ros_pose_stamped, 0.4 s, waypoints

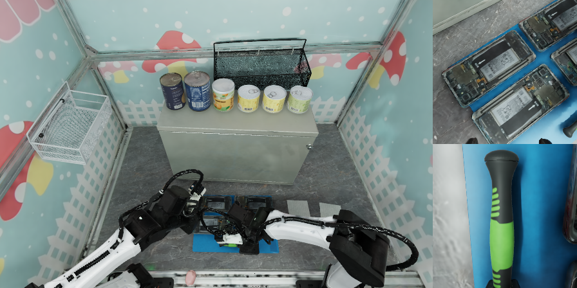R 143 -34 25, -1 18 -98, 100 -2 -2, 10. L 211 128 163, 48 -41 -77, -61 -79 4, 39. Camera -91 35 908, 62 3 -78, 2 -100 -3
right_pose: {position: {x: 0.1431, y: -0.0341, z: 0.0247}, orientation: {x: -0.712, y: -0.696, z: -0.059, w: 0.070}}
right_gripper: {position: 0.0098}
left_pose: {position: {x: 0.2110, y: 0.1279, z: 0.1631}, orientation: {x: 0.894, y: -0.297, z: 0.310, w: 0.128}}
left_gripper: {position: 0.0391}

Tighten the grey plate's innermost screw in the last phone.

right_pose: {position: {x: 0.1679, y: -0.0486, z: 0.0811}, orientation: {x: -0.707, y: -0.676, z: -0.155, w: 0.138}}
right_gripper: {position: 0.0000}
left_pose: {position: {x: 0.2174, y: 0.0822, z: 0.1729}, orientation: {x: 0.930, y: -0.225, z: 0.201, w: 0.207}}
left_gripper: {position: 0.0400}
